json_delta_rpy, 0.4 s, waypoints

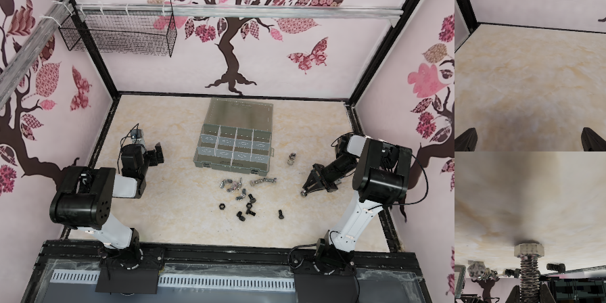R 247 -289 48, -21 59 -78, -94 -34 0, 15. L 387 321 93, 91 10 -39, 12 -99 1, 88. Camera -161 0 897, 55 1 -83, 3 -100 0

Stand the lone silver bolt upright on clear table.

{"right": {"position": {"x": -0.3, "y": -0.4, "z": 0.9}, "rotation": {"roll": -0.3, "pitch": -0.1, "yaw": 0.5}, "grip": 0.43}, "left": {"position": {"x": 0.1, "y": 0.2, "z": 0.2}}}
